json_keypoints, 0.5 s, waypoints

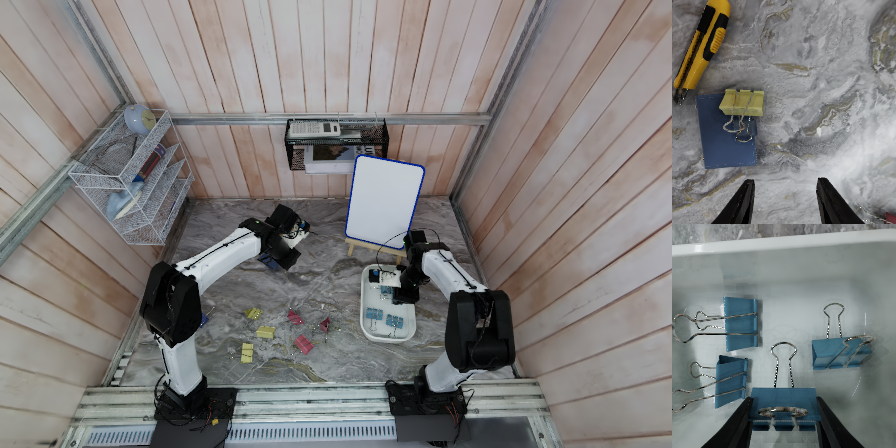R 272 -254 67, 2 24 -97, 99 -14 -2, 49. L 387 85 110, 32 -12 -94, -65 -75 -13, 44. Camera -115 -60 895, 63 -1 -78, -2 -100 0
{"right": {"points": [270.3, -282.4, 184.0, 238.1, -248.8, 68.1, 306.3, -258.7, 66.8]}, "left": {"points": [349.0, 99.2, 222.8, 366.0, 61.3, 105.7, 407.9, 109.1, 113.9]}}

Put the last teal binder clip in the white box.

{"right": {"points": [268.7, -281.1, 149.2, 255.5, -248.6, 33.3, 288.1, -252.4, 33.1]}, "left": {"points": [420.1, 113.4, 213.4, 430.0, 84.0, 93.0, 474.5, 129.6, 102.8]}}
